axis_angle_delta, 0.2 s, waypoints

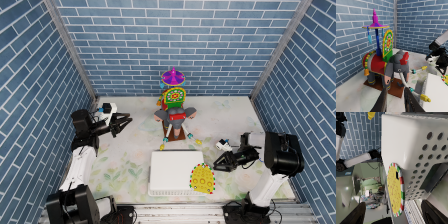R 185 -183 110, -22 94 -25, 11 -23 -97, 78. L 327 227 300, 49 -87 -6, -87 -49 0, 25. Camera -123 63 882, 64 -2 -77, -1 -100 1

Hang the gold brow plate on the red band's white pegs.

right position: -0.4 0.2 -0.1; rotation: 0.41 0.86 -0.28 3.9; gripper: 7.9
left position: 0.0 0.0 0.0; gripper: 2.5
